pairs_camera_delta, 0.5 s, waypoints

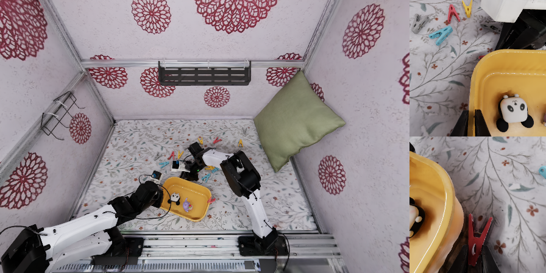R -120 226 942, -66 63 40, -15 -64 75, 14. L -213 259 846, 23 -4 97, 94 25 -21, 7. Camera 883, 0 -64 -77

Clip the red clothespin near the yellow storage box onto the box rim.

R: position x=+73 y=-28 z=-46 rotation rx=+3.8 ry=+8.6 rz=+11.2 grip=-14 | L: position x=+1 y=+0 z=+0 rotation rx=-0.1 ry=+0.4 rz=+0.3 grip=-5
